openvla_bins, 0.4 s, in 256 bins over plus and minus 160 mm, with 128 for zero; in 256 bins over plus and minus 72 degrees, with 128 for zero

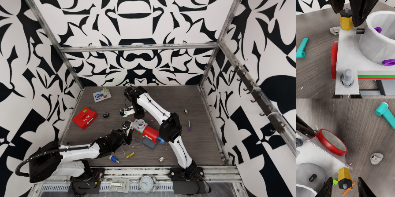R -63 116 880, -1 58 82, -21 -80 56, 38. L -111 218 878, 46 -27 85, 86 39 -34, 10. Camera 921, -2 -62 -78

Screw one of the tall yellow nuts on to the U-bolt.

128 128 128 128 128 128 109 128 128 128 128 128 128 0
